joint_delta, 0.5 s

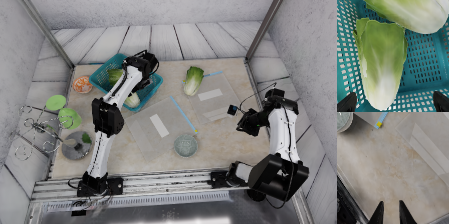R joints -24 72 61 -79 -20 -85, 201 -336 164, 16 29 -94, 87 -49 0, 23. L joints -28 139 137 -83 -25 -64, 463 143 132, 26 35 -90, 63 -77 -12, 96. Camera -96 2 912, 46 -3 -89, -6 -100 0

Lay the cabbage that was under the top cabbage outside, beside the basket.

R500500500500500500501 L513511514482504518501
